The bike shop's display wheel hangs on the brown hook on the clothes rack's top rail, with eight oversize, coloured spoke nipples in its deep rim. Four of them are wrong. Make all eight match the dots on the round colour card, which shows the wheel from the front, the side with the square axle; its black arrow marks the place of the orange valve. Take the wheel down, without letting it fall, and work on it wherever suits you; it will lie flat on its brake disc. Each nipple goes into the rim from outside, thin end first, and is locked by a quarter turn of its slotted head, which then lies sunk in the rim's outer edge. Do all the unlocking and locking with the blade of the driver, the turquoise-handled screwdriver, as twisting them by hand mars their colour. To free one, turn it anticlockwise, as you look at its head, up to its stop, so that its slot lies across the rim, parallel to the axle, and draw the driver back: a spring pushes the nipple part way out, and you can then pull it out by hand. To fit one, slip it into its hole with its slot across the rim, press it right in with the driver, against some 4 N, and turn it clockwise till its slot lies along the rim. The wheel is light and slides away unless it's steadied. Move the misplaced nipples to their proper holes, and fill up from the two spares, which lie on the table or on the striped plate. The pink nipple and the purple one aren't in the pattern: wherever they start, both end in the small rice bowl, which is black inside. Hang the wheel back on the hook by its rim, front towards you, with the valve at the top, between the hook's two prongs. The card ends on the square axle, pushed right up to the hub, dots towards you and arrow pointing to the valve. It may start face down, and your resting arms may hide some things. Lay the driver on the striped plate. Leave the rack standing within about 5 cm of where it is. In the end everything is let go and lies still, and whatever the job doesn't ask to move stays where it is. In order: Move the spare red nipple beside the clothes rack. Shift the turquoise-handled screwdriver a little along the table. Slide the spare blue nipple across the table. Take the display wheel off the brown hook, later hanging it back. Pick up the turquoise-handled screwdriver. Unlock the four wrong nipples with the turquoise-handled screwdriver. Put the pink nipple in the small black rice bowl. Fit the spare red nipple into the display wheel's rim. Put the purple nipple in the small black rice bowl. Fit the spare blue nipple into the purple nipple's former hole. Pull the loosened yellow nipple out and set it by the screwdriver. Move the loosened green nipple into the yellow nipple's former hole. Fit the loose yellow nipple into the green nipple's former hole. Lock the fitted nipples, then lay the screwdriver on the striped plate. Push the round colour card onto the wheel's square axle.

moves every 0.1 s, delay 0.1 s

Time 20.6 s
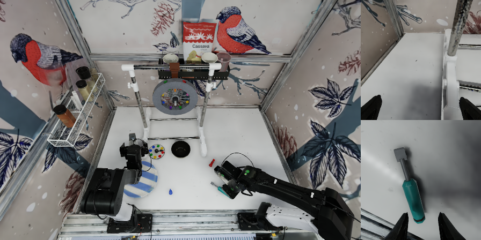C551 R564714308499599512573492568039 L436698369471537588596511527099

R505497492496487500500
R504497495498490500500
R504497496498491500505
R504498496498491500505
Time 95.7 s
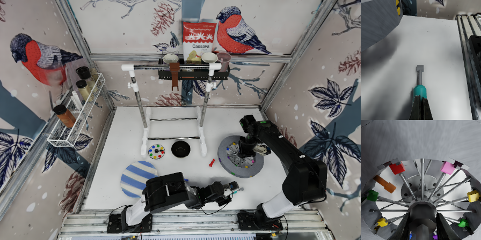C551 R586694349501600499485499401032 L571714307586546522525499403000

L497503502
L497503501
L498502500
L498501500
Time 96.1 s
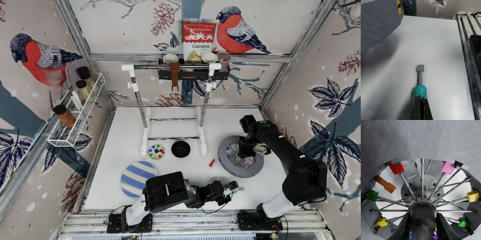C551 R586694349501600499485499401032 L571714307586546522525500403000

L498501500
L498501500
L498501500
hold
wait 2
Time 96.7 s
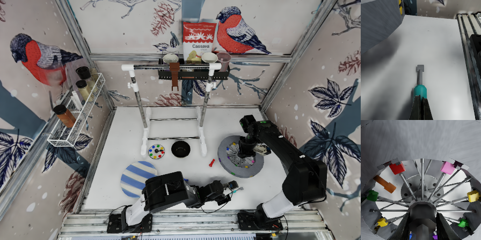C551 R586694349501600499485499401032 L571714308586546522525500403000

hold
L500497499
L500494499
L500494499
L501494499
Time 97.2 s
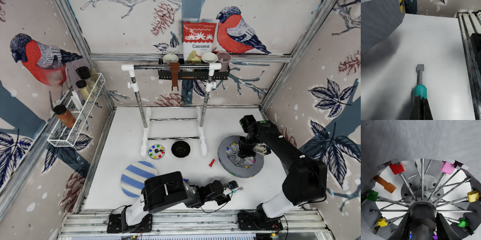C551 R586694349501600499485499401032 L570714308585548522525500403000

L502494502
L502494504
L502494506
L501495507
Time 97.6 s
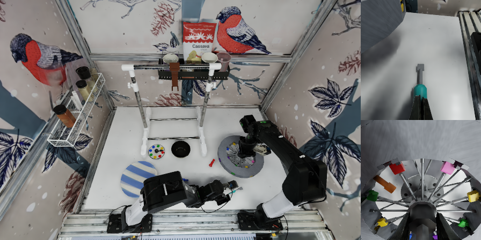C551 R586694349501600499485499401032 L570714308585549522526500403000

L502495506
L503495504
L503494502
L503495502
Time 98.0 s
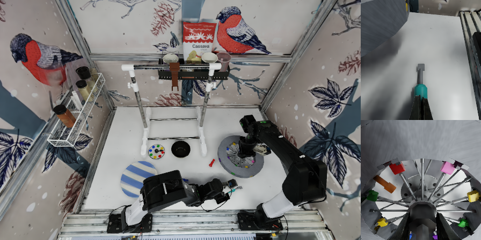C551 R586694349501600499485499401032 L569714309584549522525500403000

L503495502
L503494502
L503495502
L503496501
L503496501
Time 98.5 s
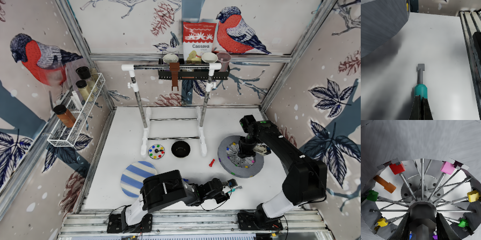C551 R586694349501600499485499401032 L569714309585549522525500403000

L503496500
L503497500
L503497500
L503497500
L503496500
L503497500
L503497500
L503497500
L502492500
L502487500
L501485500499500504514
L499484500497500509510
L496486499496501516520
L495488498495502520512
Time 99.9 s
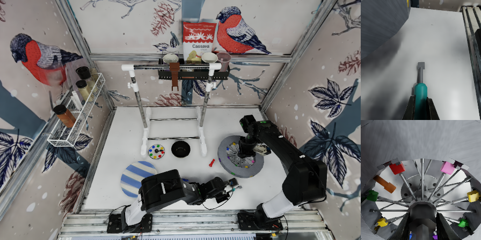C551 R586694349501600499485499401032 L569715310579557521526500403015

L494489497495502522519
L493492495494502522512
L491497495495502518508
L491500495496502512500
